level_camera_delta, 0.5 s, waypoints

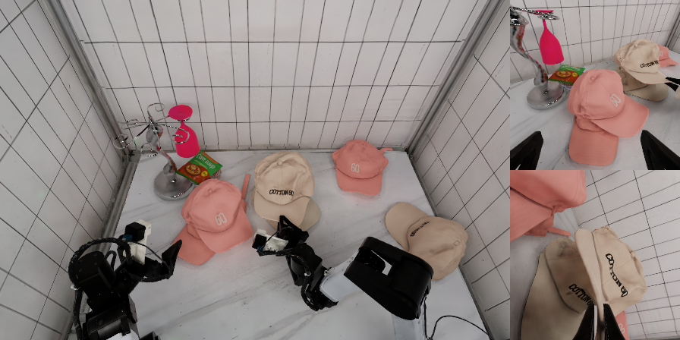R 79 786 455, -24 9 97, 33 -93 17, 8. L -235 678 343, 39 25 89, 92 -1 -40, 91. Camera 903, 0 77 64, 100 0 0

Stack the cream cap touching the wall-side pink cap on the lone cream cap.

R503523500500498500492 L500500500500500500499
